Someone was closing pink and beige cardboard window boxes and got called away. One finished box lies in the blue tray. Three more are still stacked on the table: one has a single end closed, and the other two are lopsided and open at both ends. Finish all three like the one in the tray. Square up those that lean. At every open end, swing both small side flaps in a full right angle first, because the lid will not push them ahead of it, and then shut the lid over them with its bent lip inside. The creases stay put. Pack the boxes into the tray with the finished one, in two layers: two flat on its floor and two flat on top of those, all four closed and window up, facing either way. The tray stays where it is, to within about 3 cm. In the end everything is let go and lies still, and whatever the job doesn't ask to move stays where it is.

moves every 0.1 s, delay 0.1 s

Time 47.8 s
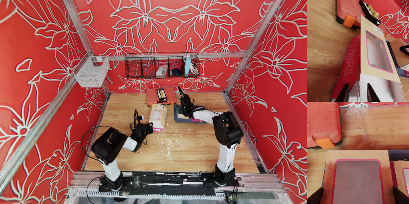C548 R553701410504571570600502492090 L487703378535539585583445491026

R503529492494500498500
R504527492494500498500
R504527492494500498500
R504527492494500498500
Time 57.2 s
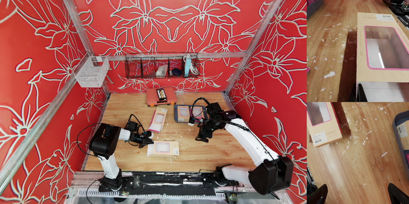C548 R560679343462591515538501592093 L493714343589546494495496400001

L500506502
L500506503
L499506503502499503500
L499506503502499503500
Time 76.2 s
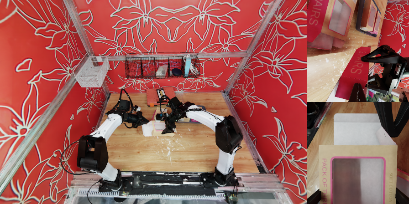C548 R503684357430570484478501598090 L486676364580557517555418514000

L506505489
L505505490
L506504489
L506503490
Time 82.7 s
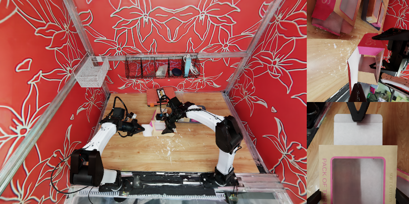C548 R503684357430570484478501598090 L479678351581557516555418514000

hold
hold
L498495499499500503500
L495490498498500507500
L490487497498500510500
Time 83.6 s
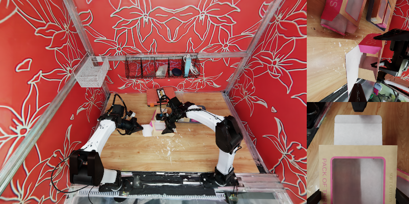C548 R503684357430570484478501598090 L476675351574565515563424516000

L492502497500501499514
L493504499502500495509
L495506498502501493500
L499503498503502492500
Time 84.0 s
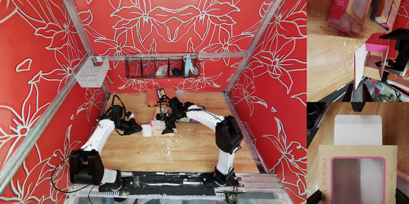C548 R503684357430570484478501598090 L474678350573567514564426518013

L501496500504502493500
L501493501504502495500
L501493501503501496500
L501493500503501496500
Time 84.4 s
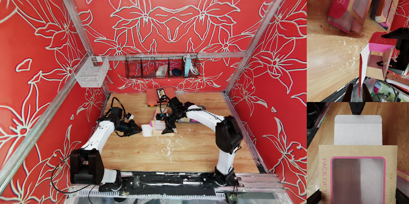C548 R503684357430570484478501598090 L473679349575564514562423517013

L500494500502501496500
L500495500502501497500
L500496499
L501497499
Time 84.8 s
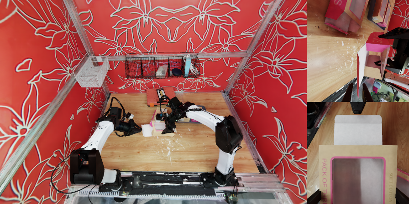C548 R503684357430570484478501598090 L473678350577562515560421515013

L501498499
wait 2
L501500500499500506500
L503502501498500511500
L504504502497499517500
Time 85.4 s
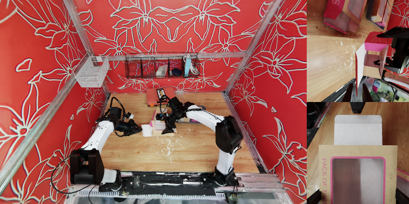C548 R503684357430570484478501598090 L474678349577562514560421515013

L504504504496499521500
L501507505495497520500
L498510506495496519500
L497514505495495514500
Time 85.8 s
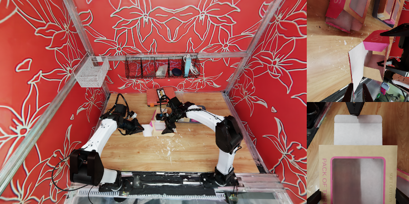C548 R503684357430570484478501598090 L477678349567574512573432513013

L497513505496496510500
L497509505497496507495
L497507505497497505495
L498505504498497505495
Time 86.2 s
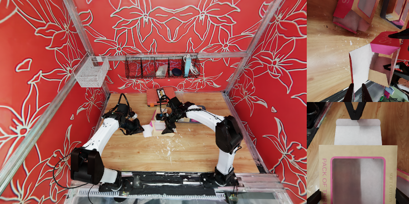C548 R503684357430570484478501598090 L476679349562577511576436515009

L498505504498498504495
L499504504498498504495
L499503504499498503500
L499501503
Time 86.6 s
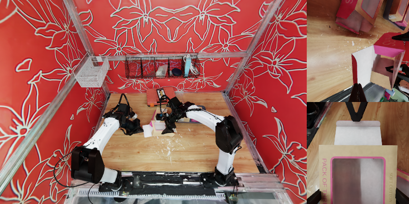C548 R503684357430570484478501598090 L476681350560579511577439517000

L499499502
L499500502500500503507
L500502501499500506500
L500505499498501508500
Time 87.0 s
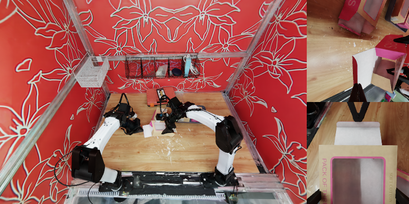C548 R503684357430570484478501598090 L476681351558581512579441518000

L498507498497500510500
L497508498497500510500
L496508498497499511500
L497508498497499511500
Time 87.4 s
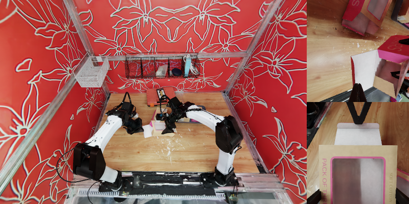C548 R503684357430570484478501598090 L476682351550586510584449518000

L497508498497499511500
L497509498496499511500
L496509498496499511500
L496509498496499511500
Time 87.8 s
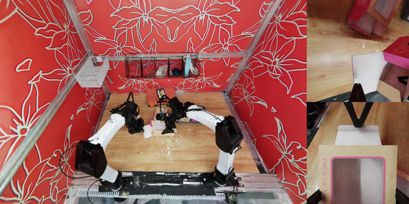C548 R503684357430570484478501598090 L477684351542591508589458519000

L496508498497499511500
L497508498497499511500
L497508498497499511500
L497508498497499511500
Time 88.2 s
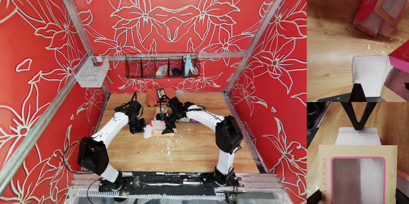C548 R503684357430570484478501598090 L477686351531595506593468519000

L497508498496499512500
L496506497497499509500
L495505497498499506500
L494504496498498504500
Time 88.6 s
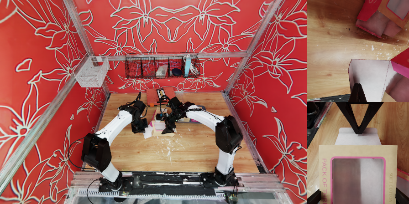C548 R503684357430570484478501598090 L478687351524597504595475519000

L495503497498499502500
L496503496
L496503496
L497503497
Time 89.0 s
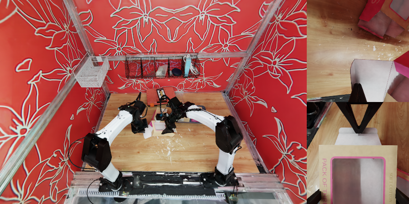C548 R503684357430570484478501598090 L477687351523597504595477520000

L497502497
L498502498
L499502498
L500502499
L500502499
hold
L500502499
L499502499
L499502499
hold
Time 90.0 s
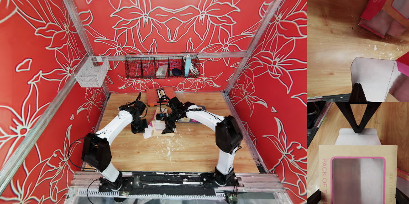C548 R503684357430570484478501598090 L477687351522597503595478520000

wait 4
L497491500501500496500
L494482499502500492500
L486484498503500488500
L482485495505500484500
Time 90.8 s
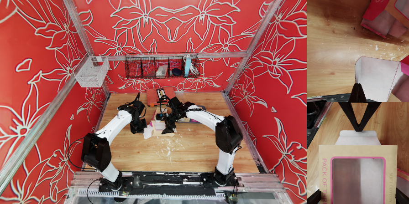C548 R503684357430570484478501598090 L474687351525597503594475522000

L487495494506501484500
L496503498506503485500
L509508504507504487500
L514509508508504488500
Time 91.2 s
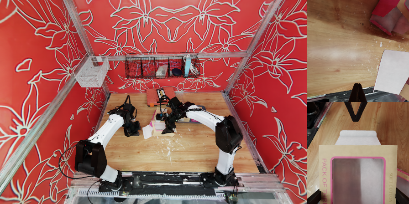C548 R503684357430570484478501598090 L468689347534594502591467524000

L516505511508503490500
L513499511508502492500
L515493512508501493500
L516492510506501494500
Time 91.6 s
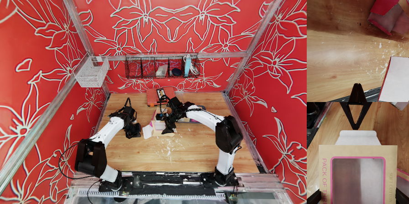C548 R503684357430570484478501598090 L470694348539592504589461522000

L514492508505501495500
L514491507504500495500
L514490507503500496500
L513491507503500496500
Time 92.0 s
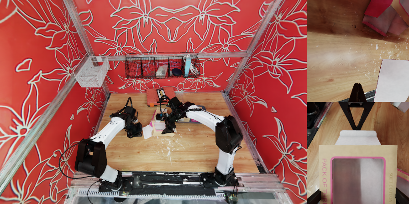C548 R503684357430570484478501598090 L472694348540591505589460520000

L513490508503500496500
L514488510503499496500
L513487510504499496500
L511487510504499496500
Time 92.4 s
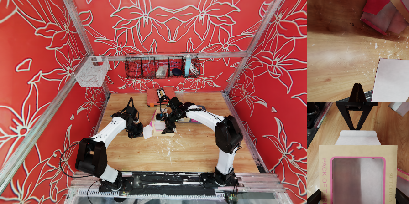C548 R503684357430570484478501598090 L474694348540592504589460520000

L508488510504499496500
L507488510504499496500
L508488510504499496500
L508488510504499496500
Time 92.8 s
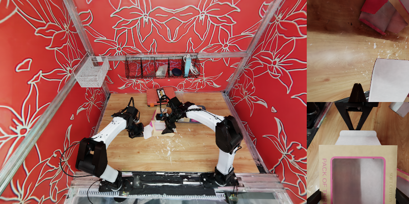C548 R503684357430570484478501598090 L475694348540591504589460521000

L507490509504500496500
L505493505503500497500
L504496502
L502497501
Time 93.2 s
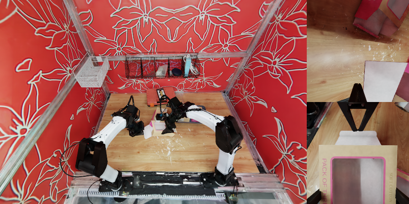C548 R503684357430570484478501598090 L476691350543590507588457520000

L501498501
hold
hold
hold
